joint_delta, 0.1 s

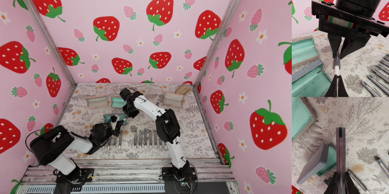R joints 42 121 108 -62 -2 82, 348 6 108, 16 19 -97, -64 -72 -25, 14. L joints -41 93 18 64 0 0, 293 52 108, 75 -64 -20, -65 -76 0, 3. Camera -148 -78 893, 65 -3 -76, -2 -100 3

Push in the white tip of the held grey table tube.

R491499504499522500486 L502452471488488497501
